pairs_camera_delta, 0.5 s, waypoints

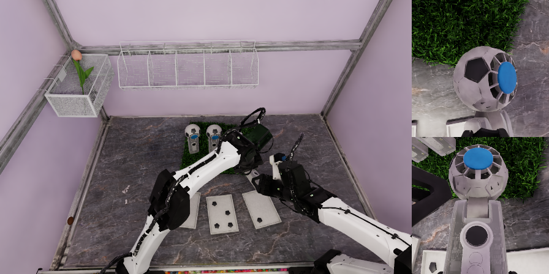R 196 165 850, -45 -4 89, 86 25 44, 47. L 155 105 875, 21 31 93, 93 -35 -9, 18. Camera 878, -1 -64 -77

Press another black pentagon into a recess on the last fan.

R: position x=+0 y=+0 z=+0 rotation rx=-0.1 ry=-0.4 rz=-0.1 grip=-45 | L: position x=+4 y=+3 z=+12 rotation rx=+0.2 ry=+0.1 rz=+0.1 grip=-6
